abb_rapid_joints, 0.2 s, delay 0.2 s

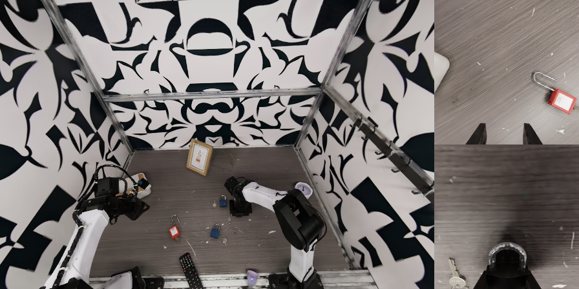R joints 33 110 69 -49 0 33, 283 -119 21, 1 1 -100, 0 -100 -1, 31. L joints 14 69 55 -54 22 43, 271 307 165, 42 -29 -86, -54 -84 2, 35. Camera -62 -17 877, 70 0 -72, -2 -100 -2
T_ROB_R: MoveAbsJ [32.7,109.7,69.2,-49.2,-0.5,33.1], vmax, fine, tool0;
T_ROB_R: g_MoveTo 31.1;
T_ROB_L: MoveAbsJ [14.5,68.6,55.4,-53.6,21.6,42.7], vmax, fine, tool0;
T_ROB_L: g_MoveTo 35.3;

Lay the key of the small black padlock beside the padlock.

T_ROB_R: MoveAbsJ [32.8,110.2,68.3,-49.6,-0.5,33.6], vmax, fine, tool0;
T_ROB_R: g_MoveTo 0.0;
T_ROB_L: MoveAbsJ [30.1,77.5,64.1,-62.6,36.1,69.2], vmax, fine, tool0;
T_ROB_L: g_MoveTo 35.8;
